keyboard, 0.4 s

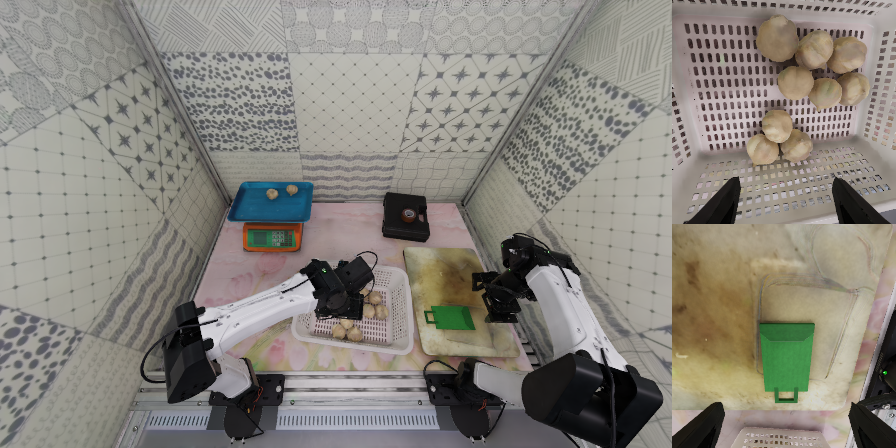R 431 654 236, 0 100 0, -1 0 -100, 89. L 28 657 219, 20 97 11, 97 -18 -14, 68. Camera 799, 0 77 63, 100 0 0

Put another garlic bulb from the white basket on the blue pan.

L> a4 f6 s1 j1
